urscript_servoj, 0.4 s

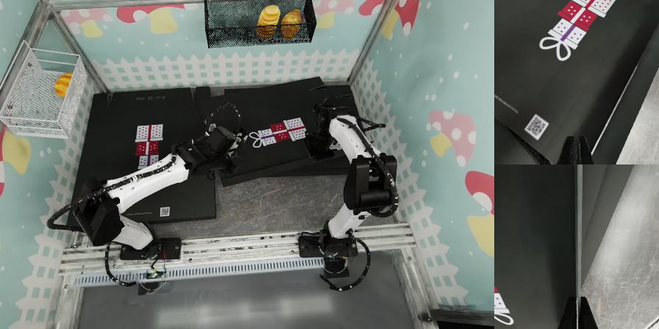R joints 4 97 75 -67 -4 78, 303 -268 105, 1 7 -100, -96 -29 -2, 2. L joints -49 84 64 -32 -3 -5, 268 16 163, 46 -41 -79, -66 -75 1, 0. Camera -166 -7 965, 46 -2 -89, -2 -100 1
servoj([0.0779, 1.6862, 1.3125, -1.1727, -0.0686, 1.3581]) # right
rq_move(251) # right
servoj([-0.8628, 1.4744, 1.1222, -0.5517, -0.0603, -0.0877]) # left
rq_move(255) # left

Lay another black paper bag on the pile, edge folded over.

servoj([0.0427, 1.8587, 1.4673, -1.2912, -0.0145, 1.4900]) # right
rq_move(255) # right
servoj([-0.9188, 1.6077, 1.1871, -0.3817, -0.0705, -0.0788]) # left
rq_move(254) # left
